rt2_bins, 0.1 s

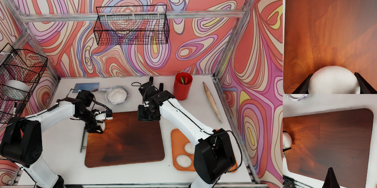R 314 -69 158, 22 32 -92, 10 -95 -31, 0. L 318 171 58, 7 -33 -94, -97 -22 0, 68. Camera -100 -99 854, 63 5 -78, 4 -100 -4

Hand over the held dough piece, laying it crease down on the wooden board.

0 128 129 127 126 128 129 255 128 128 126 130 129 128 187
